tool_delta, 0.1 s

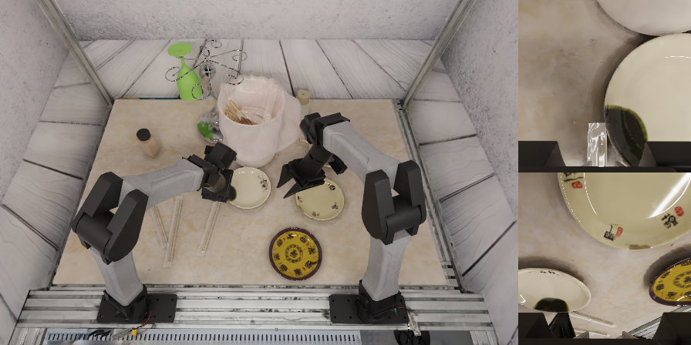R 68 753 382, -36 91 -20, 47 -1 -88, 36. L -128 849 395, 7 94 33, 98 0 -20, 24. Camera 866, 0 86 51, 100 0 0

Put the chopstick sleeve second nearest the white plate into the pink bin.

R500500500500500500501 L496499505499498502499
